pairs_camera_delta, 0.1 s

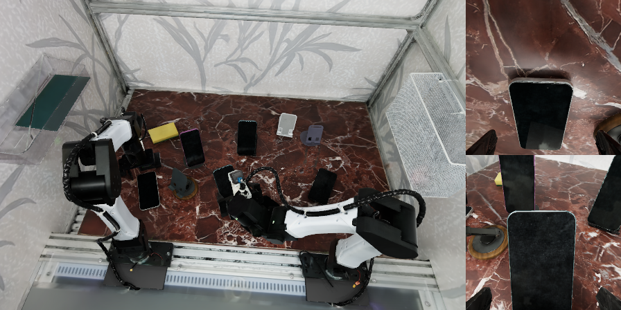R 1 115 854, -39 -41 83, 90 -34 26, 90. L -317 67 952, 1 62 79, 96 -24 17, 90. Camera 898, 1 -55 -84

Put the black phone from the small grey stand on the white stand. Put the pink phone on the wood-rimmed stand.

R: position x=+9 y=+1 z=-5 rotation rx=-8.2 ry=+0.3 rz=+4.2 grip=+1 | L: position x=+15 y=-38 z=-31 rotation rx=+8.1 ry=-3.2 rz=-0.3 grip=+1
